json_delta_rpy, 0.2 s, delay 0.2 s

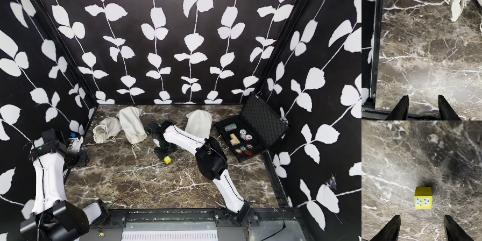R 290 28 71, 0 1 -100, 61 -79 -1, 56. L 212 407 173, 32 4 -95, 14 -99 0, 40. Camera -120 -39 877, 63 -1 -77, -1 -100 1

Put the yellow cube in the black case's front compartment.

{"left": {"grip": 0.45}}
